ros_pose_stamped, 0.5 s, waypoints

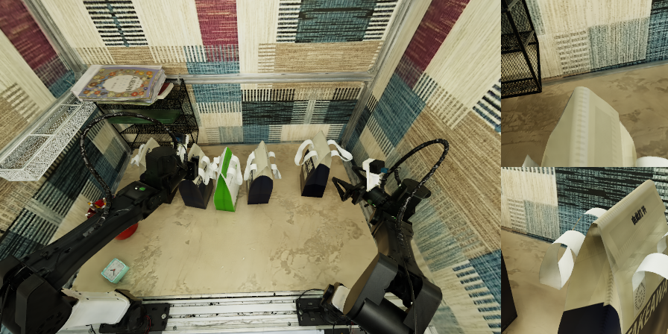R 354 -386 246, 86 49 -12, 49 -87 -2, 91. L 430 143 268, 91 -14 -40, -20 -98 -9, 56. Camera -46 -61 794, 63 -1 -78, -3 -100 -1
right_pose: {position: {x: 0.3536, y: -0.3858, z: 0.2459}, orientation: {x: -0.724, y: -0.184, z: -0.640, w: 0.178}}
right_gripper: {position: 0.0908}
left_pose: {position: {x: 0.4305, y: 0.1427, z: 0.2677}, orientation: {x: 0.828, y: -0.109, z: 0.549, w: 0.015}}
left_gripper: {position: 0.0563}

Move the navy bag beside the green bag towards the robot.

right_pose: {position: {x: 0.3536, y: -0.3858, z: 0.2460}, orientation: {x: -0.724, y: -0.184, z: -0.640, w: 0.178}}
left_pose: {position: {x: 0.4332, y: 0.1433, z: 0.2618}, orientation: {x: 0.824, y: -0.111, z: 0.555, w: 0.026}}
left_gripper: {position: 0.0564}
